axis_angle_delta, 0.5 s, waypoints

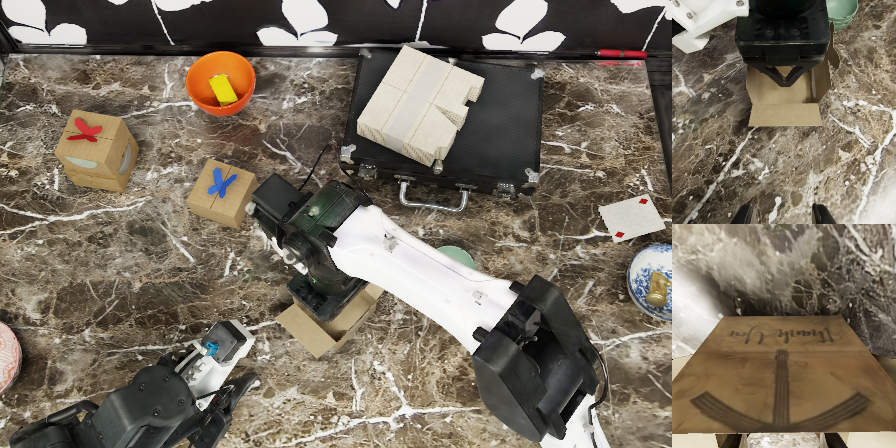R 272 16 74, -1 -2 -100, 73 -69 0, 37. L 155 128 158, 55 -52 -65, -69 -72 0, 30. Camera -1 -3 939, 40 2 -92, 1 -100 -2

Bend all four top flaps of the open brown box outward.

right position: 0.1 0.0 0.0; rotation: 0.00 0.00 -1.00 28.0; gripper: 3.6
left gripper: 3.0
